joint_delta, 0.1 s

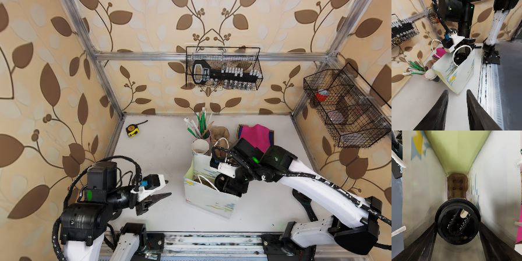R joints 53 81 85 -72 -7 -14, 168 -49 239, 14 37 -92, 93 -36 0, 70. L joints -4 37 71 -80 53 53, 98 164 344, 37 -83 -43, -93 -32 -19, 30. Camera -120 68 893, 63 1 -77, 1 -100 0

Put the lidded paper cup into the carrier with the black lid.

R505509494495511506499 L500500500500500500501
